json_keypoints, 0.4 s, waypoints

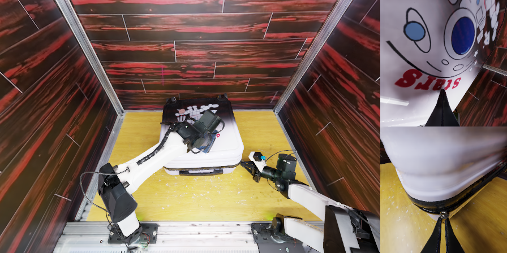R 272 -202 105, 55 75 -37, 81 -59 0, 8. L 330 -31 239, 49 -36 -79, 65 -45 61, 0. Camera -46 58 797, 63 0 -78, 0 -100 -1
{"right": {"points": [206.0, -292.4, 148.9, 260.7, -194.1, 104.7, 283.3, -210.7, 104.7]}, "left": {"points": [270.6, 12.8, 334.1, 336.3, -35.0, 245.2, 323.2, -26.1, 233.0]}}

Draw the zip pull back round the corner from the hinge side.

{"right": {"points": [168.2, -256.6, 150.4, 245.7, -179.6, 100.0, 258.3, -195.2, 99.5]}, "left": {"points": [270.9, 12.0, 327.6, 334.3, -31.5, 234.9, 320.8, -22.1, 223.4]}}
